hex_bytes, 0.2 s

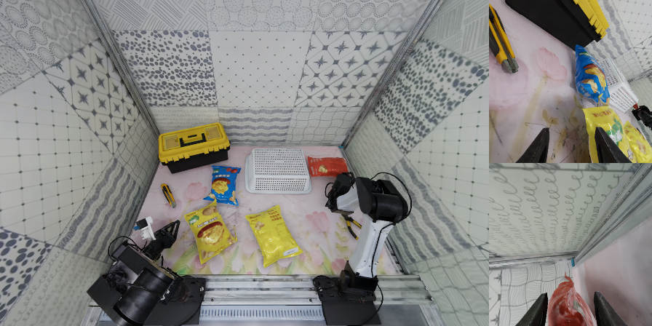R 538 745 506, 70 20 69, -12 98 -16, 46. L -292 725 256, 37 22 90, 68 -73 -10, 48. Camera 799, 0 78 63, 100 0 0

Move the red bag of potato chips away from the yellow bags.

80880680480080080085A80080080080080080079D
